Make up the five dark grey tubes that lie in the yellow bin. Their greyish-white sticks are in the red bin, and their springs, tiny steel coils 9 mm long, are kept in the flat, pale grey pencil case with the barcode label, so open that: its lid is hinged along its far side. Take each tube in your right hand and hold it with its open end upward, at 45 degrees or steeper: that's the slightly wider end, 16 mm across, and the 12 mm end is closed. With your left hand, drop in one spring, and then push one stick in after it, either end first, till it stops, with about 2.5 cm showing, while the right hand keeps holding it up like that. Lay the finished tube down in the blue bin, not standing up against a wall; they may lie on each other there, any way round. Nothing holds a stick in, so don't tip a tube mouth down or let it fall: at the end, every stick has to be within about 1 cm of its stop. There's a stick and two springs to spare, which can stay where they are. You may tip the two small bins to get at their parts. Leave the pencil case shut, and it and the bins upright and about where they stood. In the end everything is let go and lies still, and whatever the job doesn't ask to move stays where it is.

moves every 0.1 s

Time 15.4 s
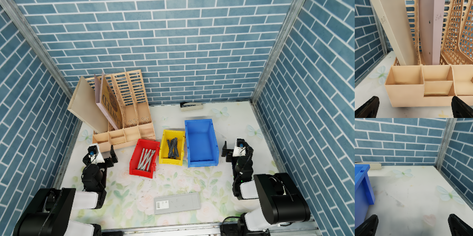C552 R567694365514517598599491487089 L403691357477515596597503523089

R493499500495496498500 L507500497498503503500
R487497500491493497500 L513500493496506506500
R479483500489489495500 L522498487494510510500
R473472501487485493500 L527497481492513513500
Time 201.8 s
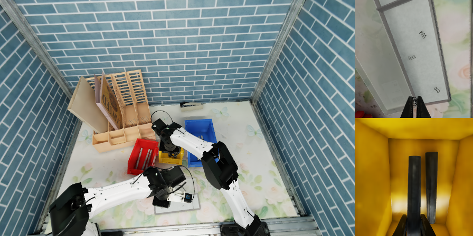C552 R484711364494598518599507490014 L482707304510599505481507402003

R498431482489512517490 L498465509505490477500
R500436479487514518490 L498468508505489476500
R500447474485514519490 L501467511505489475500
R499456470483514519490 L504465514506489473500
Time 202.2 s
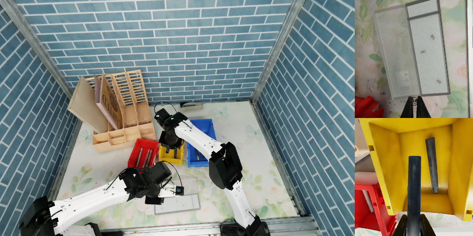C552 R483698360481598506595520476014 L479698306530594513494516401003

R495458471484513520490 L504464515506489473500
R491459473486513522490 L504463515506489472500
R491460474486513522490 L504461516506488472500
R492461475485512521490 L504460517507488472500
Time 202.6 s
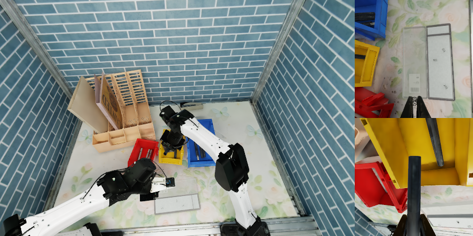C552 R481692354467594495588528461014 L478689310547585523508521403003

R492460478485512521490 L504459517507488472500
R492461479484512521490 L504457517507488471500
R494462477483512520490 L504455518507488471500
R494461477482511520490 L503453519507489471500
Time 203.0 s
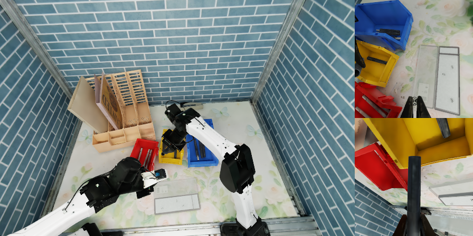C552 R479685348450585483575533443014 L476678315563568537528523407003

R495459477482511520490 L502451519507489470500
R496459478482510520490 L501450519507489470500
R497458478481509520490 L500448518508489470500
R497456479481509519490 L499445518508490470500
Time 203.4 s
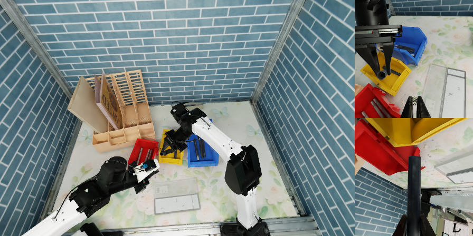C552 R479678343436572473563530428014 L475667320572549548545520413003

R498457479481508519490 L497443517509490469500
R499457478480508520490 L496441517509490468500
R501458478480507520490 L497445519509490470500
R502459480482506519490 L498450521509489472500
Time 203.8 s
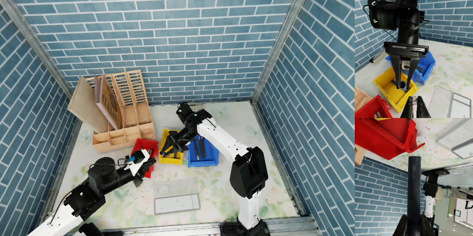C552 R479672339425556466553521418014 L474655325576528558558512419003

R502463484486504516490 L498460519508491477500
R502467485487503515490 L501466517507492480500
R503470486487503513490 L502469515507493483500
R505472485488502512490 L503470513507494484500
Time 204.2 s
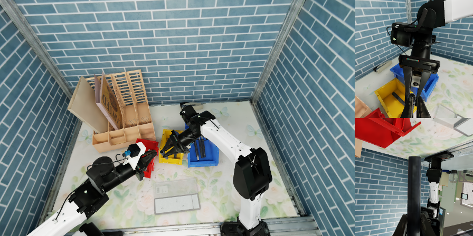C552 R479668337419545462548513413014 L475650330576516563563506423003

R505473487490502511490 L502473510506495486500
R505472488491502511490 L501476507506496488500
R506472488491502510490 L501479505506496490500
R506471489491502510490 L500481504506496491500
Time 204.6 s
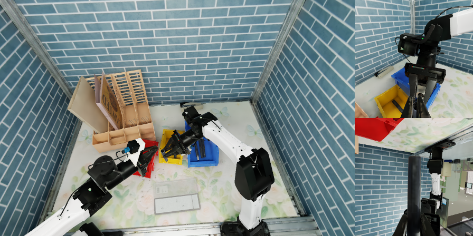C552 R480665336415535460544505410014 L476646333575508566566502425003

R506472489492501510490 L500483504505497491500
R506474489493501509490 L498485503505497493500
R506475488495500509490 L497487501504498494500
R506477489497500508490 L496488500504498495500
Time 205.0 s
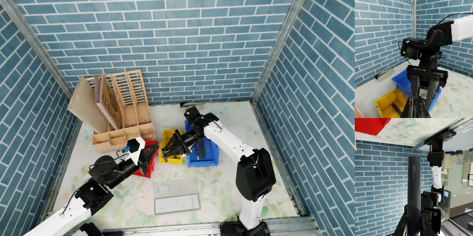C552 R481663335413528459543500410014 L477645334574506567567501426003

R505478490499500507490 L497488500504498495500
R504480491500500506490 L497489500504498495500
R504481491500500505490 L497490500504498496500
R504482491500500505490 L498492499503499497500
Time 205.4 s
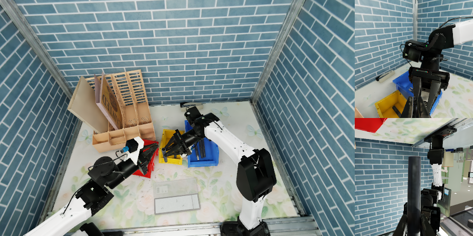C552 R481662335413527459543499410014 L476644334573502568568501427003

R504482491501500505490 L498493498
R504484493501500504490 L499495498
R502490496
R501498499 L500502500
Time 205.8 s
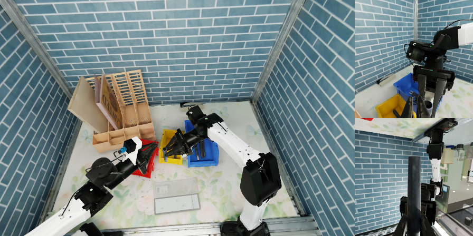C552 R482657333412523459543502410014 L476641333573499568568501427003

R500502500 L500503500
R500503500 L500503500
R500503501 L500503500
R500502501 L500503500
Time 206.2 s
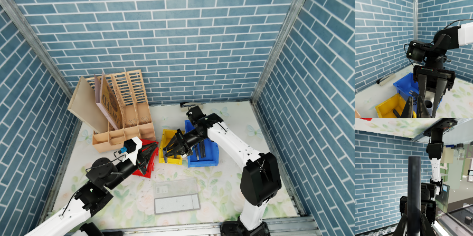C552 R482657333412523459543502410014 L476642333573499568568501427003

R500502501 L500502500
R500502501
hold
hold
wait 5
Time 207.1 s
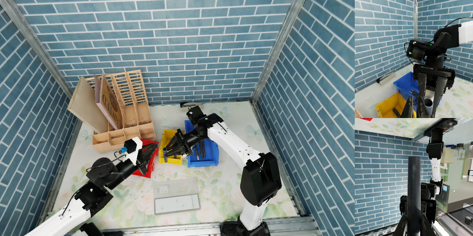C552 R482657333412523459543501410014 L476642333573500568568501427003

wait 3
L504500501
L507500501501499499500
L516502500
L522503499
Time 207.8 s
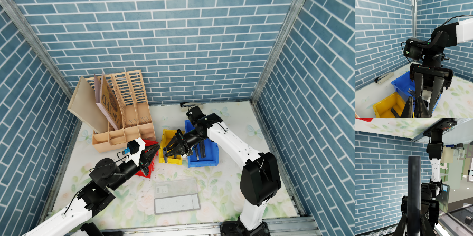C552 R482658333412523459543501410014 L479644333574502567567501426003

L519505500
L512505502501498498500
L504502503502498498500
L501503503502498498500
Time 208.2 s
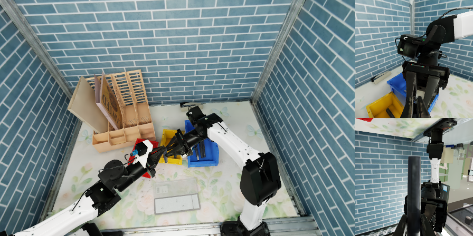C552 R482658333412523459543501410014 L483647332574502567567501426003

L501502502
L501501502
L501499502
L501499502
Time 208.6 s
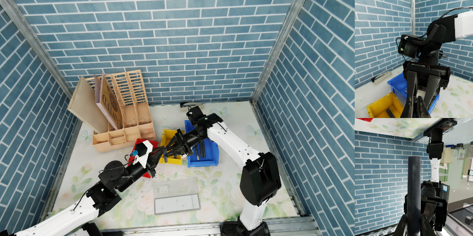C552 R482658333412523459543501410014 L483647333573501568568501427003

hold
hold
L501501501500500499517
L500500500500500500517
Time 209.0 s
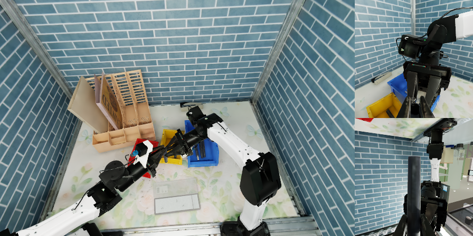C552 R482658333412523459543501410014 L483647333573501568568501427015

L500499500500500500510
hold
hold
hold
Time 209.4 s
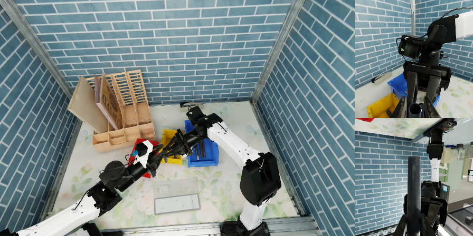C552 R482658333412523459543501410014 L483647333573500568568501427020

L498494498501500499500
L495488495
L490488494
L486490493500501500500
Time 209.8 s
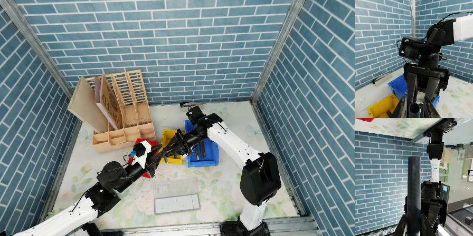C552 R482658333412523459543501410014 L482645332573498568568501427020

L479496498496499503500
L473504503492498505500
L472518510486495509500
L474526513482493511500
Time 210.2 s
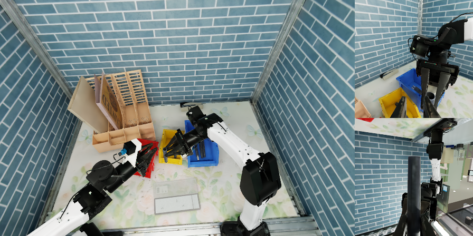C552 R482658333412523459543501410014 L473646334569505572573499431020

L480534515478492512500
L483540515476491513500
L486544515476490514500
L488545515475489514500
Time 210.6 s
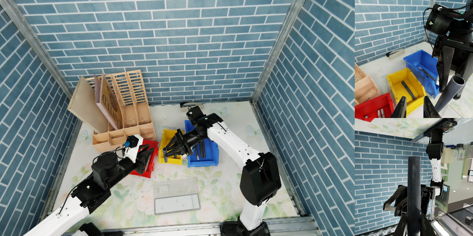C552 R482658333412523459543501410014 L469655338562526574578495437020

L487541513476488514500
L486536512477488513500
L484533510478488513500
L483533509478488513500
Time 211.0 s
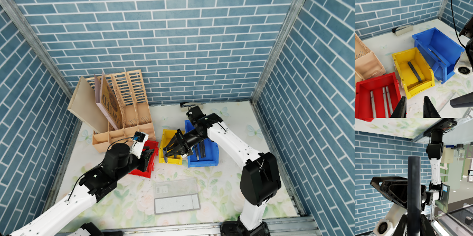C552 R482658333412523459543501410014 L467668342548553570585491448020

L481533508478489513500
L480533508477489513500
L478532507477489513500
L478531505477490513500
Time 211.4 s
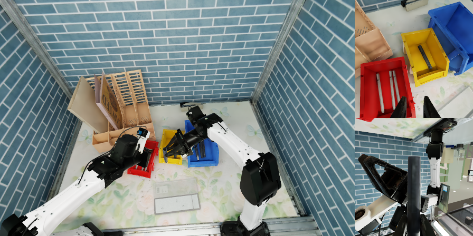C552 R482658333412523459543501410014 L463678346534572560591492459020

L477530504477490513500
L475530503477490513500
L475530503477490514500
L475529501478491513500
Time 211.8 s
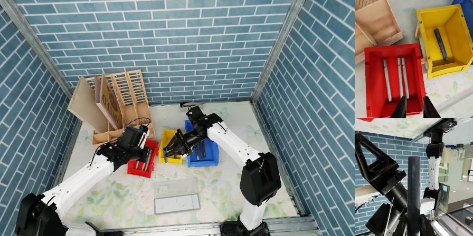C552 R482658333412523459543501410014 L458687350520586546595494469020

L480522498482493510500
L482519496485495509500
L485515495487496507500
L487514497489496507500
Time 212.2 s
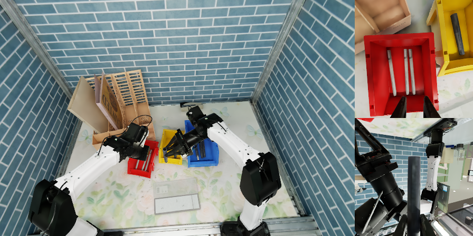C552 R482658333412523459543501410014 L454694351513593535596497473020

L488513498490496506500
L489511497491496505500
L491506497493497504500
L491505498494497504500
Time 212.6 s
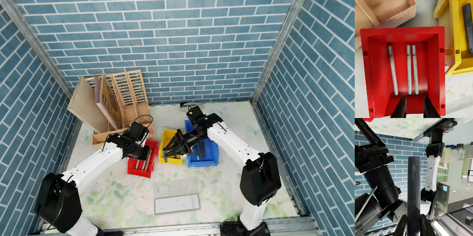C552 R482658333412523459543501410014 L453697351509595530597498475020

L492506498494498504500
L492508499494497504500
L492509498493497504500
L492505497494498503500
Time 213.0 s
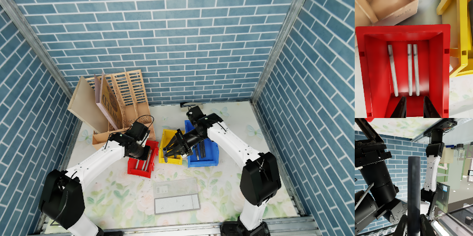C552 R482658333412523459543501410014 L453700351507596527597499476020

L492502497496498503500
L493500497496498502500
L493499497497498502500
L493499497497498502500
L494499497497498502500
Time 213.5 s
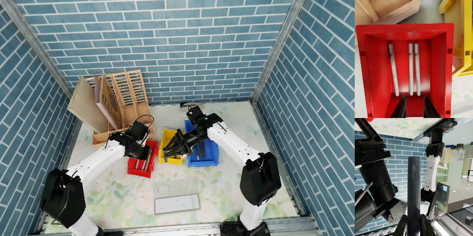C552 R482658333412523459543501410014 L452700351507596526597499476020

L495500497497499502500
L496500498498499502500
L497502498
L498502498
